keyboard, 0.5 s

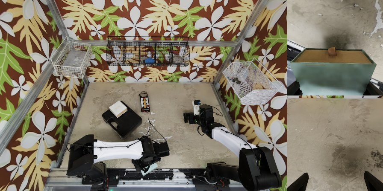R 320 783 469, -11 66 75, 99 5 10, 94. L 15 806 177, 1 100 0, 88 -1 47, 91. Camera 883, 0 78 63, 100 0 0

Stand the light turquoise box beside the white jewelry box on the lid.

R> x1 L> a30 r25 w79 q5 x2
